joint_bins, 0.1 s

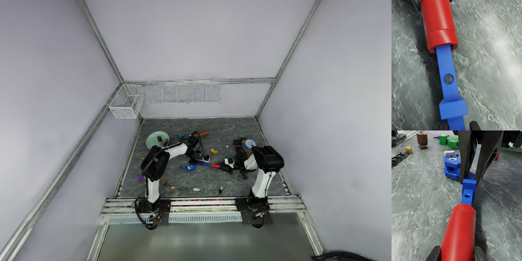R joints 2 112 24 31 -81 -60, 238 -127 28, 5 99 -14, 100 -4 6, 27. L joints -36 112 72 -37 33 73, 262 2 34, -20 -55 -81, -93 37 -3, 16. Camera -108 38 889, 62 0 -78, -2 -100 -1

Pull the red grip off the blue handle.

128 128 129 124 128 125 120 128 123 121 138 126 121 0
